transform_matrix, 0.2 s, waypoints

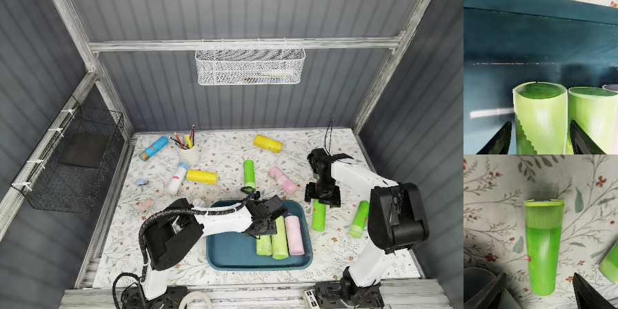R 294 -277 73, -2 -13 -99, -29 -95 13, 73. L 223 -53 38, 28 -21 -94, -1 -98 22, 60. Camera -123 50 893, 63 0 -78, -2 -100 -2
right matrix: 0.957 -0.288 -0.025 0.294 -0.288 -0.949 -0.126 -0.277 0.013 0.128 -0.992 0.073; gripper: 0.073
left matrix: 0.961 -0.010 0.277 0.223 0.050 -0.976 -0.210 -0.053 0.273 0.215 -0.938 0.038; gripper: 0.060

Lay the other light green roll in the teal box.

right matrix: 0.956 -0.292 -0.028 0.288 -0.293 -0.948 -0.127 -0.284 0.011 0.129 -0.992 0.031; gripper: 0.072
left matrix: 0.963 -0.008 0.270 0.222 0.051 -0.976 -0.211 -0.050 0.265 0.217 -0.939 0.040; gripper: 0.061
